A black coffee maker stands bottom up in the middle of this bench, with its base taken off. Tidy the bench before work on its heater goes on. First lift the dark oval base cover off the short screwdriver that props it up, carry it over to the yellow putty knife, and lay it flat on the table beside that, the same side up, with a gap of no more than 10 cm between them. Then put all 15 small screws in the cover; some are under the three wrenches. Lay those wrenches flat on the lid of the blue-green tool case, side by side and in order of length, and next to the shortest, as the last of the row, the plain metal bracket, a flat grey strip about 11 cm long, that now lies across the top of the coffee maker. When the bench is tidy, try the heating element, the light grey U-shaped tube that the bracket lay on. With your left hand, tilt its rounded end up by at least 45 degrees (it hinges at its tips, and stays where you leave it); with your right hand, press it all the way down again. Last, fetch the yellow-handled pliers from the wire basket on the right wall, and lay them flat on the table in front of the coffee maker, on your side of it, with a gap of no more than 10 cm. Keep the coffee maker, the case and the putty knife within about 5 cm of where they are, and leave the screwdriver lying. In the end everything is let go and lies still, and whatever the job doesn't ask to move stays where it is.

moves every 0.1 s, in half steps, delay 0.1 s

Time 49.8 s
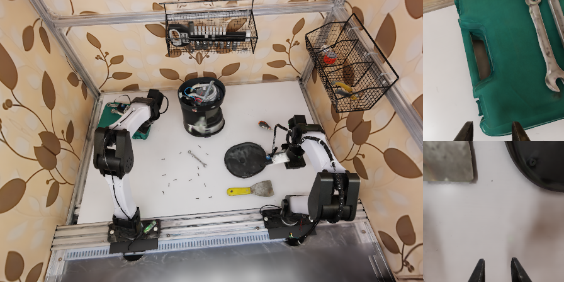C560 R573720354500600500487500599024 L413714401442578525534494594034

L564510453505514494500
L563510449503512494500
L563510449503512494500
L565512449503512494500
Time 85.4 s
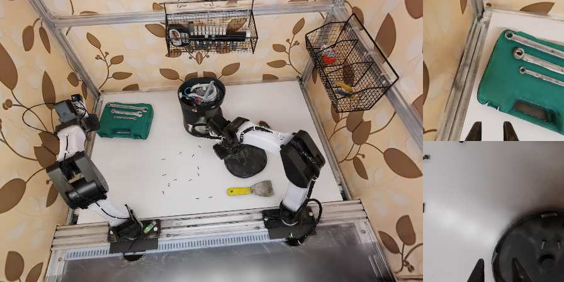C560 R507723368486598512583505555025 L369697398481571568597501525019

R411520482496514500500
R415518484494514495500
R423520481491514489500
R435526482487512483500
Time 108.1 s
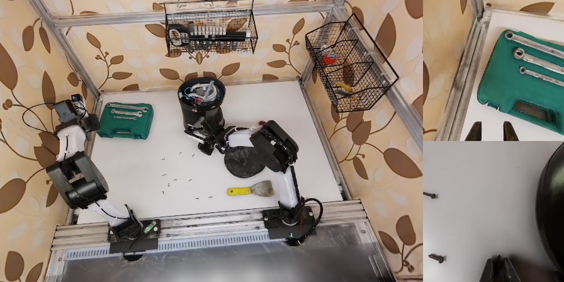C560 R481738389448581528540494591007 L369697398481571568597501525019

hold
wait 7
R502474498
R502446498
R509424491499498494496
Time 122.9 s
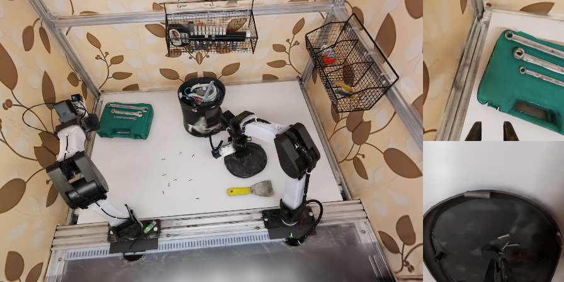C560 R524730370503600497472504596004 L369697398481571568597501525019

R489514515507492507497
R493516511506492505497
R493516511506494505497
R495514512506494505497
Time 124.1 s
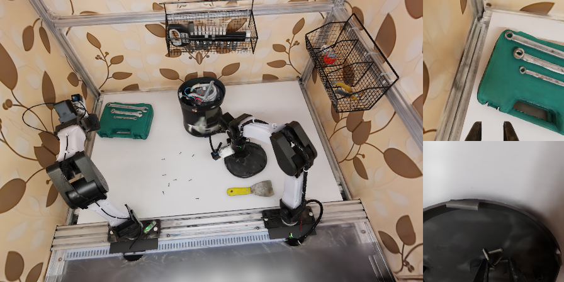C560 R523735372501600499467502595017 L369697398481571568597501525019

R498494502
R498492502
R498490504
R498490502
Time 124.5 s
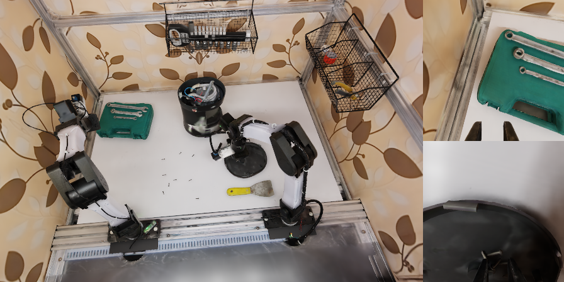C560 R523736372501600499467501594017 L369697398481571568597501525019

R498490502
R498492502
hold
hold
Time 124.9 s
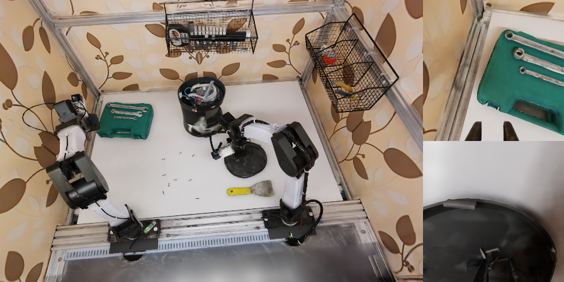C560 R523735372500600500467500594017 L369697398481571568597501525019

hold
R496474500502498502508
R494446499503496506508
R470436499511492513505
R444438503517488518500
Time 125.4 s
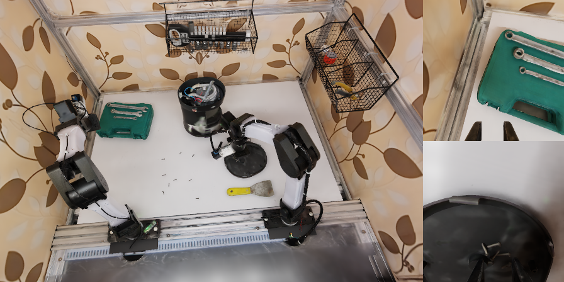C560 R523731372499600502466498594025 L369697398481571568597501525019

R422462501518484520500
R406482500517482518500
R399492505515484515500
R396492513513486515500
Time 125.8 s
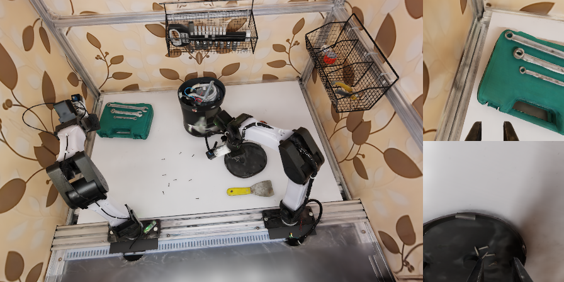C560 R513725371491599510457487589026 L369697398481571568597501525019

R396500519509488511500
R400514517504490504500
R404524516500490498500
R406526516497490494500
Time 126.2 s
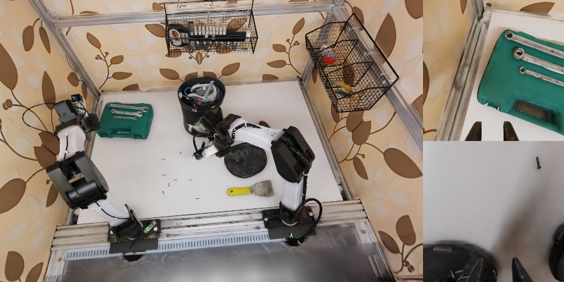C560 R497724373485598514450480584026 L369697398481571568597501525019

R414528517493490487500
R423530513489490483500
R435536508486488479500
R444540501482488474500
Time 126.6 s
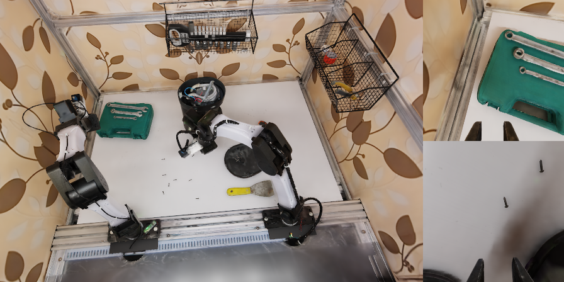C560 R482725378486598512445483582026 L369697398481571568597501525019

R458548494478488472500
R473554490478488472500
R494550481480490476500
R506552476484494478500
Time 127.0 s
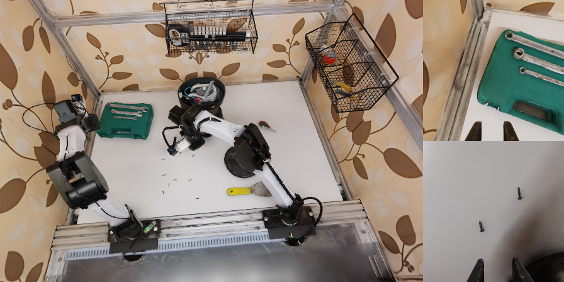C560 R474728381493600506440491580026 L369697398481571568597501525019

R506550476487496485500
R500548482491496489500
R495550486493496491500
R495552486495496493500
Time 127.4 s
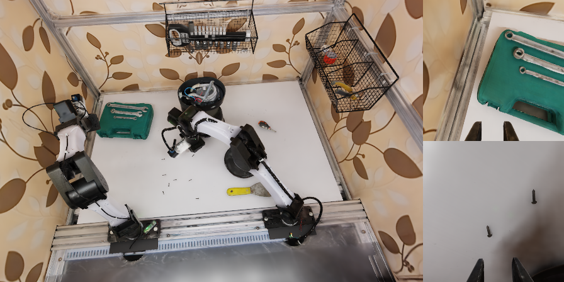C560 R475731380497600503439496579026 L369697398481571568597501525019

R495552488495498493500
R495548488495498493500
R493548489494498495500
R495552488494498495500
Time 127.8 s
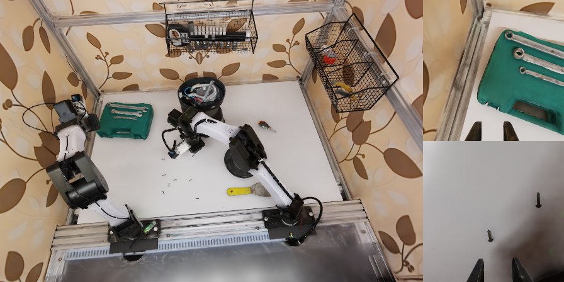C560 R475732380498600502439497579026 L369697398481571568597501525019

R495550488495498493500
R497548486495498493500
R495540488494498495500
R495540488494498495500
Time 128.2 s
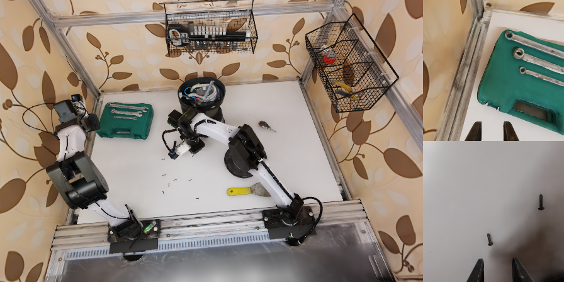C560 R475734380497600502439497579026 L369697398481571568597501525019

R497538488495498493500
R497538486495498493500
R497534488495498493500
R497522492
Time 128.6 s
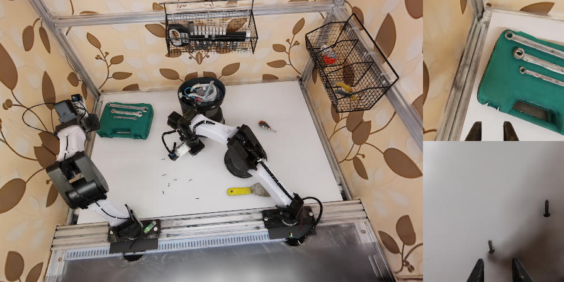C560 R475737379499600501439499579026 L369697398481571568597501525019

R498508498
R498496502
R498496502
R498496502
R498496502
R498496502
R500496502
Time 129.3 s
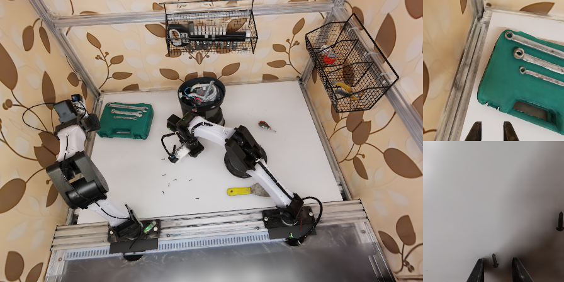C560 R474739378500600500438500578026 L369697398481571568597501525019

hold
hold
hold
R502500500500500500474
R502500500500500500474
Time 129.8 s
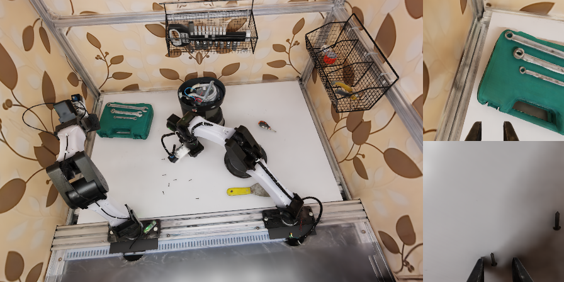C560 R474739378500600500438500578017 L369697398481571568597501525019

R502500500500500500491
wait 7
R502470498
R502442498
R515420491500504500497
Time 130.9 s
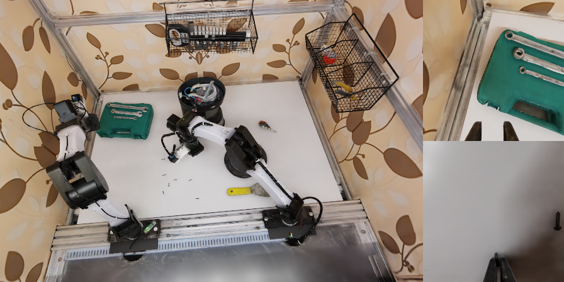C560 R475738378501600500438501578004 L369697398481571568597501525019

R525406486502506502497
R553424471500510500497
R568434462500510502497
R576450461504512504497
